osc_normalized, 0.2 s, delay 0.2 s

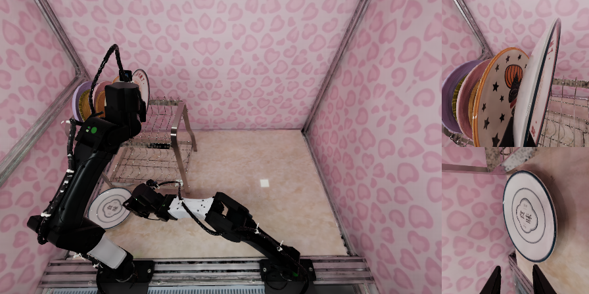R 224 331 100, 20 86 -47, -10 -46 -88, 32. L 406 249 490, 87 40 -27, 32 -90 -30, 6. Camera -122 -60 890, 64 0 -77, -1 -100 -1

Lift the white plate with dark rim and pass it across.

[0.005, 0.008, 0.026, 0.021, -0.001, 0.003, 0.33, 0.000, 0.000, 0.000, 0.000, -0.002, -0.003, 1.00]
